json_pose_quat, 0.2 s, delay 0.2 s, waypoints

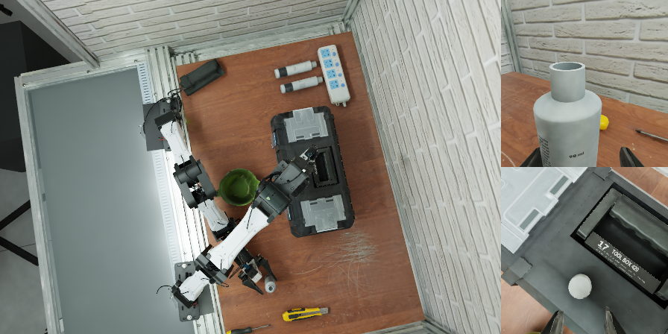R 410 54 228, 41 36 -84, 66 -75 -1, 33. L 279 -300 85, 60 -80 3, -80 -60 0, 60. Camera 260 -65 1332, 1 13 -99, 99 -12 -1
{"right": {"position": [0.410, 0.054, 0.228], "rotation": [0.102, -0.899, -0.335, -0.264], "gripper": 0.033}, "left": {"position": [0.279, -0.300, 0.085], "rotation": [0.323, 0.623, -0.312, 0.640], "gripper": 0.060}}

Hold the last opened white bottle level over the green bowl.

{"right": {"position": [0.411, 0.054, 0.228], "rotation": [0.099, -0.901, -0.331, -0.263]}, "left": {"position": [0.283, -0.300, 0.071], "rotation": [0.316, 0.635, -0.322, 0.627]}}
